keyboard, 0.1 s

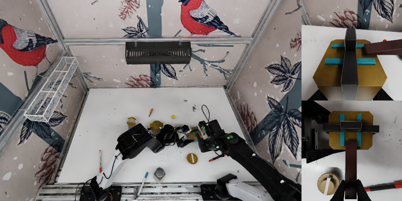R 280 782 335, -8 93 36, 97 -1 23, 16. L 236 846 417, 95 22 21, 22 0 -98, 62. Camera 883, -1 77 64, 100 1 0

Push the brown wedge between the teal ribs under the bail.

R> f2 w1 k1 x16 L> f1 x7
